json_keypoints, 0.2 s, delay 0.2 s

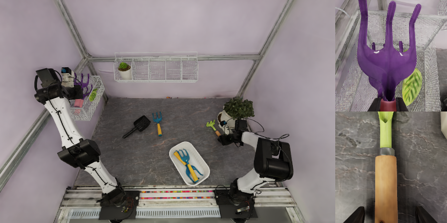R 344 -334 18, 44 18 -88, 37 -93 -1, 58. L 440 520 377, 78 13 -61, 13 -99 -4, 18. Camera -112 50 868, 64 0 -77, -1 -100 0
{"right": {"points": [291.0, -355.8, 123.6, 329.8, -297.3, 18.7, 358.8, -369.9, 18.1]}, "left": {"points": [346.2, 504.5, 450.4, 442.2, 501.4, 376.0, 437.1, 539.3, 377.7]}}

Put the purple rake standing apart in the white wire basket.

{"right": {"points": [290.5, -352.5, 121.3, 329.4, -293.2, 16.7, 358.8, -367.0, 15.9]}, "left": {"points": [354.0, 508.7, 408.9, 433.4, 511.6, 318.5, 430.8, 531.4, 319.1]}}
